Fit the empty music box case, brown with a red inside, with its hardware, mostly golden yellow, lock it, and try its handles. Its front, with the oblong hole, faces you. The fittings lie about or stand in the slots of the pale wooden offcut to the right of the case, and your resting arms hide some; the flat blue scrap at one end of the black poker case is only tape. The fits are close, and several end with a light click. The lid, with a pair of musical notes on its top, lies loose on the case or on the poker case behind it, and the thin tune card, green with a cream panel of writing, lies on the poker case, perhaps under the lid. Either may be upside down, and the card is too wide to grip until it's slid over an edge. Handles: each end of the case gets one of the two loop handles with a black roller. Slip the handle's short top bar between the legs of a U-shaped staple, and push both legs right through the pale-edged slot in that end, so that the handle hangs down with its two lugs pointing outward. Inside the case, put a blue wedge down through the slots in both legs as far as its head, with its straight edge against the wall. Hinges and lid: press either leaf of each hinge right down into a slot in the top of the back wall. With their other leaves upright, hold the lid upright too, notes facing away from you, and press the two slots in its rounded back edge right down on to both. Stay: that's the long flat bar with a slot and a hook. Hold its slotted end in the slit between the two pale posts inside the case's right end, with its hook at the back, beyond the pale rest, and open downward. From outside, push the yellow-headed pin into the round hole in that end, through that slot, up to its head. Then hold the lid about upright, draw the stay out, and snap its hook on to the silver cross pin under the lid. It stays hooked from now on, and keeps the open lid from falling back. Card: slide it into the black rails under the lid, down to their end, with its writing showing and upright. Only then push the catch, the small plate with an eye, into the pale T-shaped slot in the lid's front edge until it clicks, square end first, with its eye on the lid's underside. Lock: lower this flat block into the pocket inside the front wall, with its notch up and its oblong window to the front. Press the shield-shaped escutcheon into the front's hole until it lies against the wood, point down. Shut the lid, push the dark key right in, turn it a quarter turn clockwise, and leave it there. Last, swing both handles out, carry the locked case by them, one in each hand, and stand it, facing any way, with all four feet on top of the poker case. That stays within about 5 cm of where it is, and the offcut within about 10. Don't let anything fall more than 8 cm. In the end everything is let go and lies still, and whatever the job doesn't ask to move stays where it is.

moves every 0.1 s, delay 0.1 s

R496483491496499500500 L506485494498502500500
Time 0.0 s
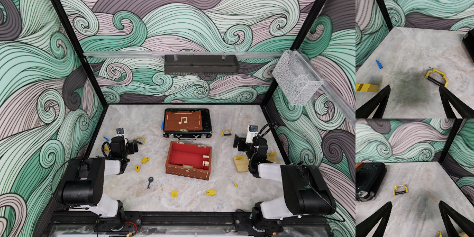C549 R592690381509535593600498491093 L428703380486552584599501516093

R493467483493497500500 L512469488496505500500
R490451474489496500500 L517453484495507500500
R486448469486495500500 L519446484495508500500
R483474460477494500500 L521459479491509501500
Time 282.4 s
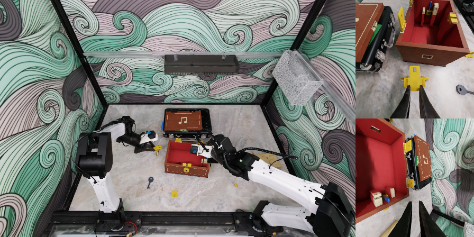C549 R535675357474560576515425564015 L470700365574568499499499400017

L500504488502509516490
L499503491503508515490
L500502494503507513490
L498502496503505512490
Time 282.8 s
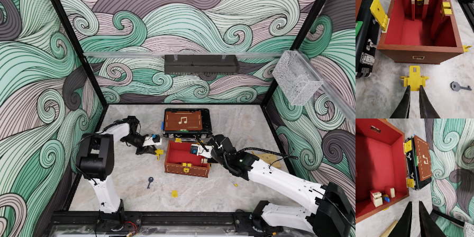C549 R535675357474560576515425564015 L472701361565575493491499400017

L500502497502504511490
L502500498502503508490
L503498500502501506490
L502497501501499504490
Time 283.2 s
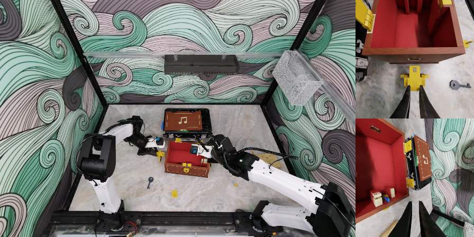C549 R535675357474560576515425564015 L473703360559580491486499401017

L501497503501499503490
L499497503
L497498503
L497498504
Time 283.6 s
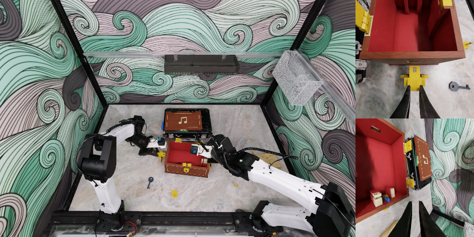C549 R535675357474560576515425564015 L474703359558581491486499401017

L497498503
L497497504
L498497503
L498497503
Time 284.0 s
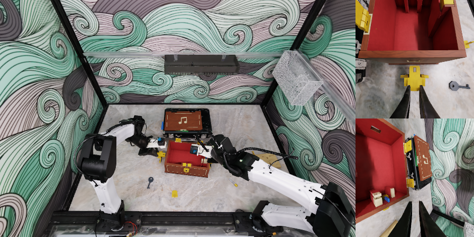C549 R535675357474560576515425564015 L474703359557582491486499401017

L499496503
L500497503
L500498502
hold
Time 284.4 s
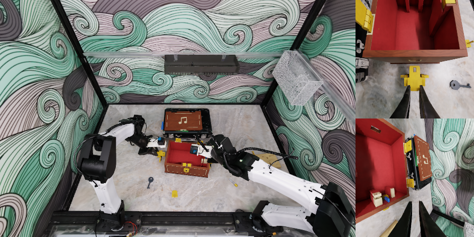C549 R535675357474560576515425564015 L474702360556582492486500401017

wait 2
L501501499
L503501498
L505501498
L507501498
L506502498
